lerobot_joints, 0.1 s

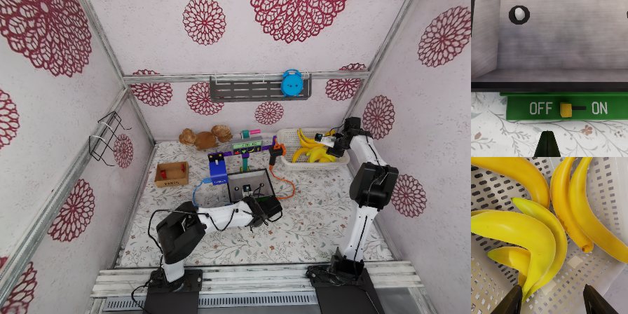R joints -16 129 115 -46 -9 -78, 547 -429 134, 54 1 -84, 77 -41 49, 56. L joints -62 105 71 -44 -29 -68, 242 15 76, 52 7 -85, 13 -99 0, 0. Camera -121 67 881, 64 -1 -77, -3 -100 -2
{"right_j1.pos": -16.1, "right_j2.pos": 128.5, "right_j3.pos": 115.3, "right_j4.pos": -46.4, "right_j5.pos": -9.0, "right_j6.pos": -78.2, "right_grip.pos": 61, "left_j1.pos": -62.1, "left_j2.pos": 105.2, "left_j3.pos": 70.5, "left_j4.pos": -44.3, "left_j5.pos": -29.3, "left_j6.pos": -68.1, "left_grip.pos": 0}

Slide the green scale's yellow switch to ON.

{"right_j1.pos": -15.9, "right_j2.pos": 130.7, "right_j3.pos": 115.9, "right_j4.pos": -46.4, "right_j5.pos": -8.8, "right_j6.pos": -78.7, "right_grip.pos": 63, "left_j1.pos": -60.8, "left_j2.pos": 107.3, "left_j3.pos": 69.1, "left_j4.pos": -40.0, "left_j5.pos": -29.0, "left_j6.pos": -66.5, "left_grip.pos": 0}
